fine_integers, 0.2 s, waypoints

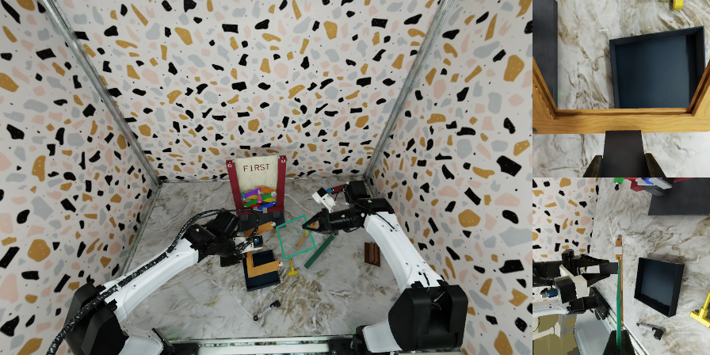R 310 -152 248, 13 85 -51, 23 -52 -82, 2. L 275 72 143, 23 -34 -91, -97 -14 -19, 30. Camera -43 -27 865, 68 0 -73, -2 -100 -2
30952,-15232,24782,-21081,-1619,-2775,220,27452,7229,14331,22096,-19950,6215,2963

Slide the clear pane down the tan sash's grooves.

30724,-14929,24795,-21169,-1630,-3004,0,27452,7229,14345,22095,-19950,6219,1766
